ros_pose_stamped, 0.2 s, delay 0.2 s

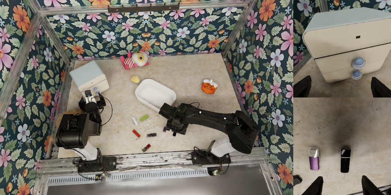R 154 -126 55, 4 -1 -100, -34 -94 0, 57. L 371 351 101, 93 29 -23, 28 -96 -8, 92. Camera -151 41 994, 49 -2 -87, -6 -100 -1
right_pose: {position: {x: 0.1538, y: -0.1257, z: 0.0547}, orientation: {x: 0.985, y: -0.173, z: 0.020, w: 0.004}}
right_gripper: {position: 0.0570}
left_pose: {position: {x: 0.3710, y: 0.3510, z: 0.1011}, orientation: {x: -0.779, y: -0.086, z: -0.610, w: 0.120}}
left_gripper: {position: 0.0916}

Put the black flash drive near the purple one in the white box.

right_pose: {position: {x: 0.1527, y: -0.1252, z: 0.0516}, orientation: {x: 0.985, y: -0.175, z: -0.004, w: 0.004}}
right_gripper: {position: 0.0557}
